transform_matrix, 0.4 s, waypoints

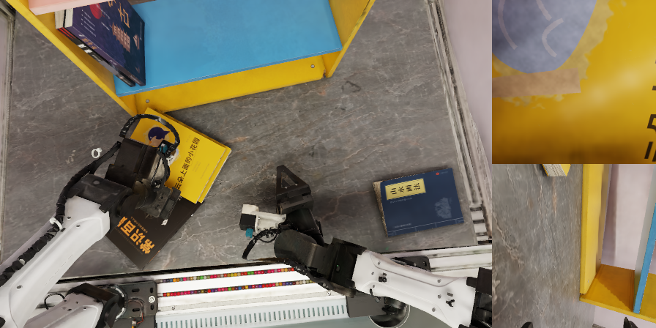R 228 -92 85, 91 19 -37, 36 6 93, 58. L 234 192 28, 14 -8 -99, -53 -85 -1, 80. Camera 142 -7 756, 18 -1 -98, -9 -100 0
right matrix: -0.199 0.365 0.909 0.228 0.980 0.064 0.189 -0.092 0.011 0.929 -0.370 0.085; gripper: 0.058
left matrix: 0.839 -0.526 0.142 0.234 -0.520 -0.850 -0.079 0.192 0.162 -0.007 -0.987 0.028; gripper: 0.080

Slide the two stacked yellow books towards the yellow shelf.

right matrix: -0.198 0.367 0.909 0.228 0.980 0.062 0.189 -0.092 0.013 0.928 -0.372 0.084
left matrix: 0.910 -0.376 0.174 0.248 -0.370 -0.927 -0.066 0.154 0.186 -0.004 -0.983 0.034
